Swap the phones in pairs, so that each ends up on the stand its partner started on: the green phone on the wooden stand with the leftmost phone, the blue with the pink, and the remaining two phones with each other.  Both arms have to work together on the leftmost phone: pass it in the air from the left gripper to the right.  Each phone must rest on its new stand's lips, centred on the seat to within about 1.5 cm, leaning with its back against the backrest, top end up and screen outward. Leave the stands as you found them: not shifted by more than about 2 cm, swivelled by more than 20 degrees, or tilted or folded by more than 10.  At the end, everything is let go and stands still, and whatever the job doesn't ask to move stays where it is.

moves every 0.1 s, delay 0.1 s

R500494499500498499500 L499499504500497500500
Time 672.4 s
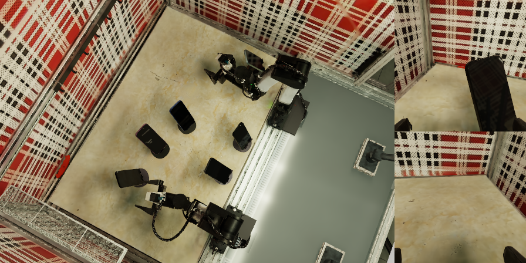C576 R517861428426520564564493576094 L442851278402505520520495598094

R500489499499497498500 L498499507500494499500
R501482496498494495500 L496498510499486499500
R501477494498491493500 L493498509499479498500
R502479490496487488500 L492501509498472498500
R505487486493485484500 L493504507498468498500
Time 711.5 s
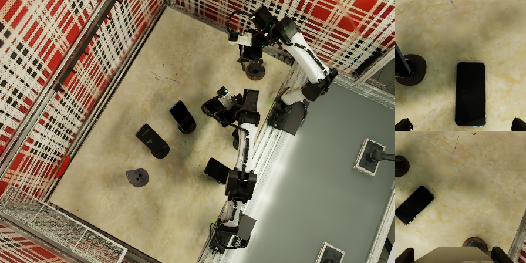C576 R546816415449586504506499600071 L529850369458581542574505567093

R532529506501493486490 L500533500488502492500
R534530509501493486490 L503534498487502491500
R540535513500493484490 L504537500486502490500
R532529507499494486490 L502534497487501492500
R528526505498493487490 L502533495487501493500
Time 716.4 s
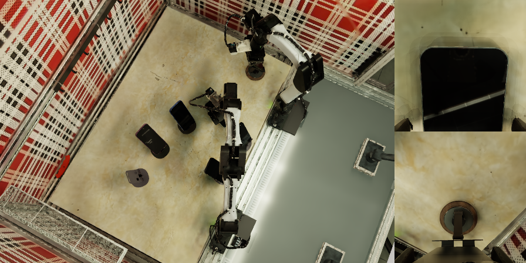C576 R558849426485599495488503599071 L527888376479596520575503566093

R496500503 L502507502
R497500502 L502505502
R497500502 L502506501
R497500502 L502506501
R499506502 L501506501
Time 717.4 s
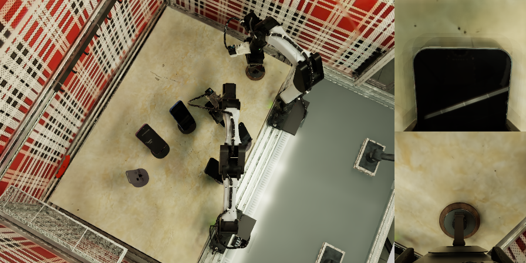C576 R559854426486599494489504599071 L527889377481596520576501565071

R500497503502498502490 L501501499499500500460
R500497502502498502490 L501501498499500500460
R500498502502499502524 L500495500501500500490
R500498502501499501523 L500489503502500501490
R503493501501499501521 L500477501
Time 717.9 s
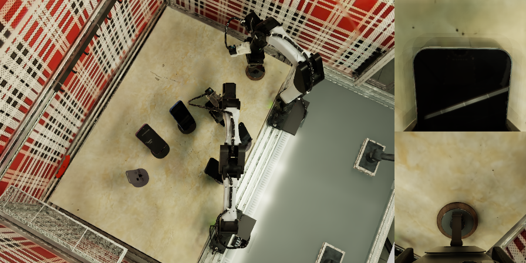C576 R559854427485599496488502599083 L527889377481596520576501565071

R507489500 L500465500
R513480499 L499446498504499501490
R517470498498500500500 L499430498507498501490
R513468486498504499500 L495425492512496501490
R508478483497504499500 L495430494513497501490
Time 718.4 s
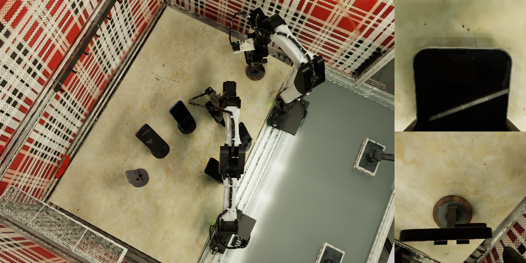C576 R563848429484599499490499599093 L527884375481597517576503565071

R504482473497507498500 L492427491518496501490
R502484472496509497500 L491434494519495501490
R497485468498512498500 L484442485518494502490
R495488466500515499500 L478443483519493502490
R494491463501517500500 L474443480520492503490
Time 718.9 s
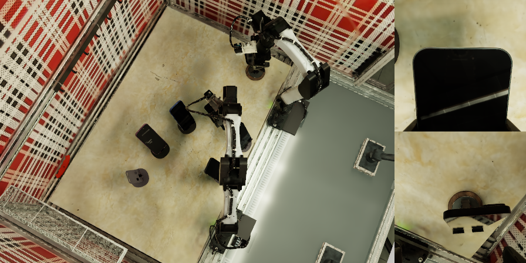C576 R562840419483599501497498600093 L524869365481595525574497568071

R498497473500515499500 L479449491518494503490
R501500476499515499500 L477451492519493504490
R502502477499515499500 L474456490519493506490
R501502472500513500500 L468458479518492507490
R501500477500512501500 L470457485517492507490
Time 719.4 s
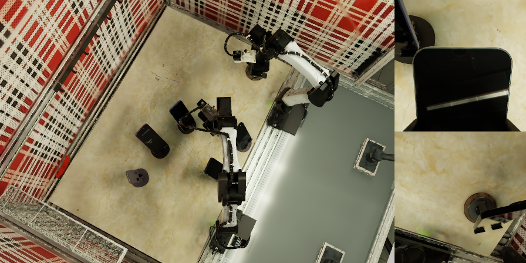C576 R561838407481598506508496600093 L517863355478593531569492572071

R503499480500513501500 L467454490519490509490
R503501481500513500500 L465457490520489510490
R504502477500513500500 L461461482519487511490
R504502483500511500500 L465462486517488510490
R504502482501513500500 L462460491518486513490
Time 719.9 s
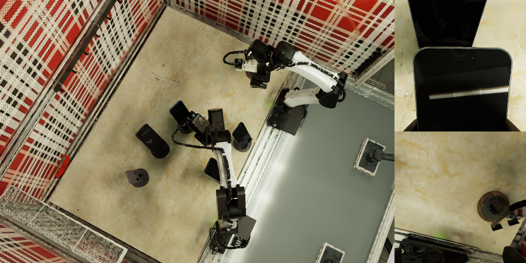C576 R561837397477597510516494599093 L506858345469588536561490579071

R503502480501513500500 L459460493519484515490
R502503480500512500500 L461464492517484514490
R502503480500514501500 L455461491518480515490
R502504479501515501500 L452457492519478517490
R501504484501512501500 L461460495518482515490
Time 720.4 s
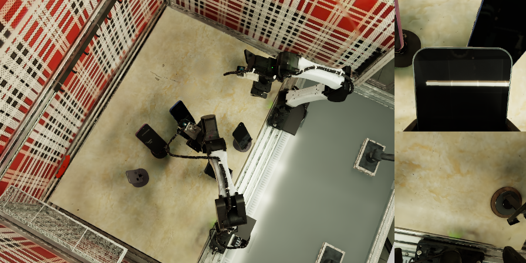C576 R561837387475596511522494597093 L494855341454581536549489587071

R501503485502514502500 L460458491517481517490
R501503485502516503500 L458455489518480518490
R500503486502512502500 L463456491517483516490
R499503487502514503500 L459453487518482517490
R499503487502515505500 L458451485518481518490
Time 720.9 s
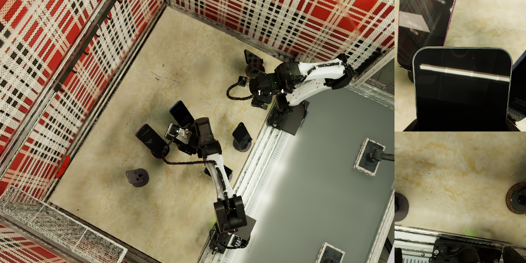C576 R561837378472595514530495595093 L482851337439572532535488593071

R498503487503512504500 L463454486517483517490
R497504485502513505500 L460452484518481518490
R496504484503515506500 L458451483519481520490
R496504485503513506500 L462452484518482518490
R494506482503514507500 L460451481518481519490
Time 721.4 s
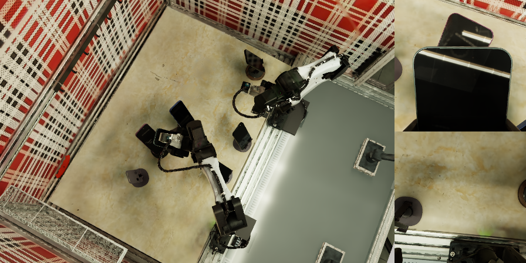C576 R562838368467593514534497594093 L469847331425562525520485597071

R493507481503516508500 L458449480519480520490
R493507482503514508500 L464452482518482519490
R491508477503516509500 L464454480517482519490
R490509472504517511500 L465455479516483519490
R490508475504514510500 L470459482514485516490
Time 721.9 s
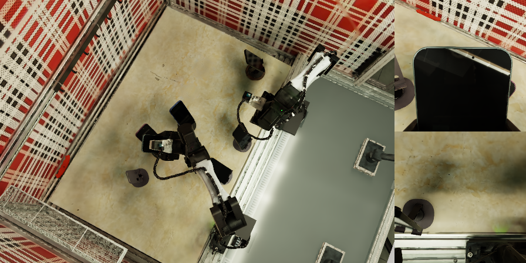C576 R562841360465592520543496590093 L458842326415550517507478597071

R491507472503515511500 L475464483512487514490
R491504469502515513500 L480468486510489512490
R493503468502513513500 L483472489509491511490
R494503468503512512500 L487474491507492510490
R494501473502511512500 L491475493507493509490
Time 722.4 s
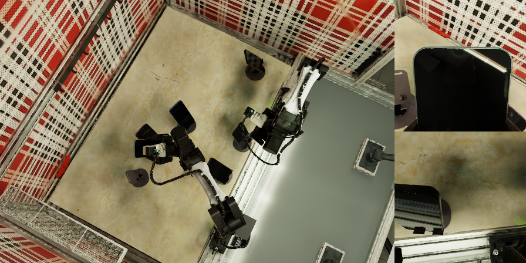C576 R561847345462588529554495584093 L450838322411544511498473596071

R495499475502509511500 L494475495507495509490
R495499480503508510500 L495474495507495509490
R495498488504506508500 L495474495507495509490
R496498492505504507500 L495475495507495508490
R496497494505502506500 L496478495506496507490
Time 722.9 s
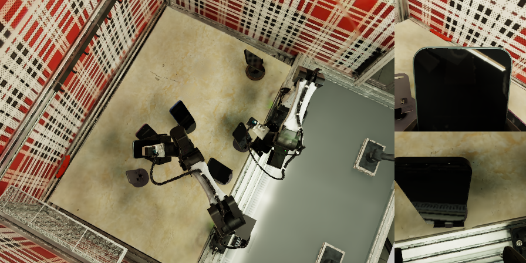C576 R561849336459586532561499579093 L449837321409541509497472596071

R497497494506501505500 L498481496505497506490
R497497495506500505500 L499484497504498504490
R497498495507500505500 L500488498503499502490
R497498496507500505500 L500494499
R496497496507500505500
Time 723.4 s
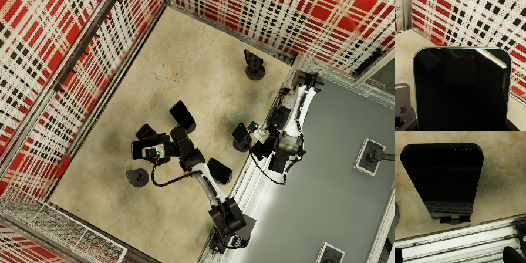C576 R562850332458585533561500579093 L448832320407536508496468595071

R496496499507500504500
R496495502506499504500
R496495504506499504500
R497496505506499504500
R497496505506499504500
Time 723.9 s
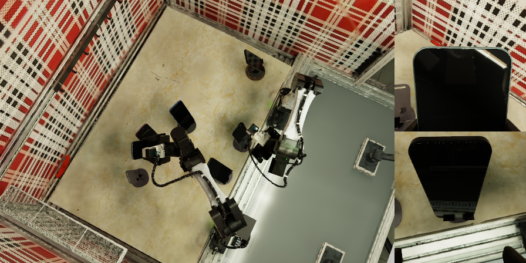C576 R561850331458585533561499579093 L448832320407536508496468595071

R497496505506499504500
R497496504506500503500
R497497503504500502500 L500500502
R498498501 L500500502
L500500502
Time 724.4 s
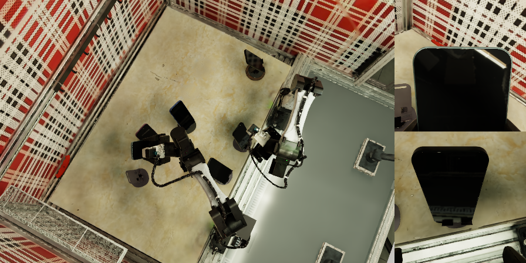C576 R560849332455581537561497579093 L448832320407536508495468595071

hold
hold
hold
R492503505500500501500 L494503494498498501490
R484506510500500503500 L489506487495495502490
R477511513499499503500 L480509476490490504490
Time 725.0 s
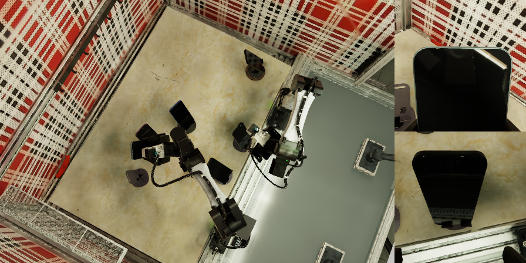C576 R559849333454580538561497579093 L447832319407536507495468595071

R472515514498499504500 L475512468486486506490
R478510507496497503500 L479513473486487506490
R481510503496496503500 L479516470484486506490
R482511501496496503500 L479518467483485506490
R485511502496497502500 L482517469484486505490
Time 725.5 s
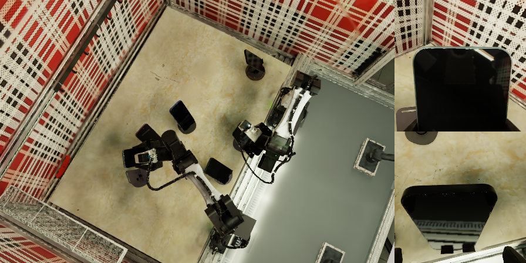C576 R552854338453579539561497579093 L438834310405530490483478596071

R485510504496498502500 L481520466484484505490
R486509505496498502500 L481520466484484505490
R489508506497499502500 L481526467485484505490
R491507507498500501500 L483531468485485504490
R494504503 L491535479489489502490
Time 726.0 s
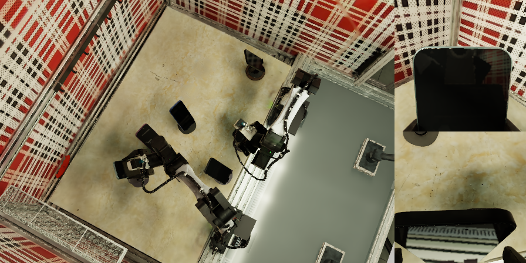C576 R548858341454580539561497579093 L429840299407522469467492594071

R495502502 L497537487493493501490
R497501501498499502500 L501533492494496500490
R497501501498499502500 L503531492494497498490
R498501501 L504523492495497498490
R497501501497500501500 L504517492496497499490
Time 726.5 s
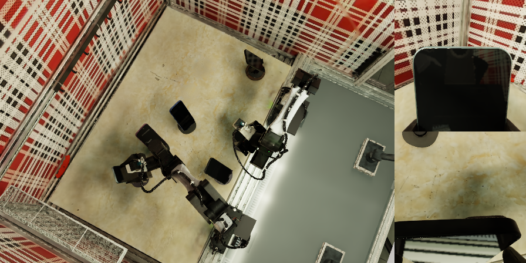C576 R548858341453580539561497579093 L427849297408520466464496593071

R498500500 L504514492496497499490
L505514492496497499490
R500501499499499500460 L505515491495497498490
R500501500500499500460 L505515491495497498490
R500501500500500500460 L504514493495498498490
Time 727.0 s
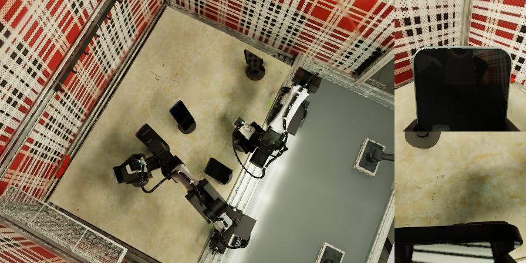C576 R547858341452580537560500580071 L427850296409520464463496593071

R500501500500500500460 L502508496497499499490
R500501500500500500460 L501502498
R500501500500500500460 L500498499
L501504500
L502511500
